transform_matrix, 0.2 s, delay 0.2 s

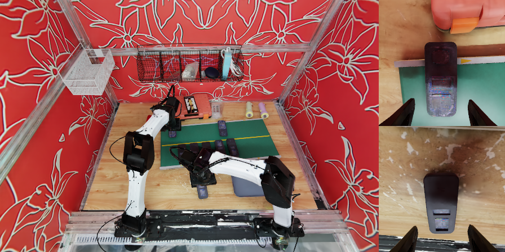R 176 19 59, -1 0 -100, 13 -99 0, 65. L 490 181 72, 30 2 -95, 3 -100 -1, 67. Camera -99 63 864, 61 2 -79, 0 -100 -2
right matrix: 0.992 0.128 -0.012 0.176 0.128 -0.992 -0.004 0.019 -0.013 0.002 -1.000 0.059; gripper: 0.065
left matrix: 0.953 0.031 0.302 0.490 0.026 -0.999 0.022 0.181 0.303 -0.013 -0.953 0.072; gripper: 0.067

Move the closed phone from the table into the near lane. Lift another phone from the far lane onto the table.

right matrix: 0.993 0.120 -0.019 0.176 0.120 -0.993 -0.012 0.019 -0.020 0.010 -1.000 0.054
left matrix: 0.948 0.019 0.319 0.497 0.014 -1.000 0.019 0.182 0.319 -0.013 -0.948 0.072; gripper: 0.068
